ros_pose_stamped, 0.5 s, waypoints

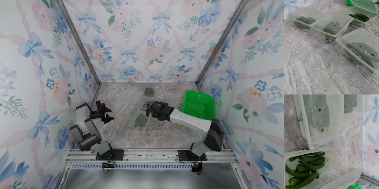R 300 -118 168, 73 -13 -67, 66 -13 74, 74. L 262 316 125, 42 -81 -41, -88 -47 0, 73. Camera -126 59 886, 62 1 -78, 1 -100 -1
right_pose: {position: {x: 0.3001, y: -0.1184, z: 0.1676}, orientation: {x: 0.703, y: 0.583, z: 0.263, w: 0.311}}
right_gripper: {position: 0.0740}
left_pose: {position: {x: 0.2625, y: 0.3157, z: 0.1246}, orientation: {x: 0.720, y: -0.434, z: 0.463, w: 0.280}}
left_gripper: {position: 0.0730}

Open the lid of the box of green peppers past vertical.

right_pose: {position: {x: 0.2865, y: -0.1017, z: 0.1583}, orientation: {x: 0.700, y: 0.591, z: 0.254, w: 0.310}}
left_pose: {position: {x: 0.2623, y: 0.3156, z: 0.1247}, orientation: {x: 0.720, y: -0.435, z: 0.463, w: 0.280}}
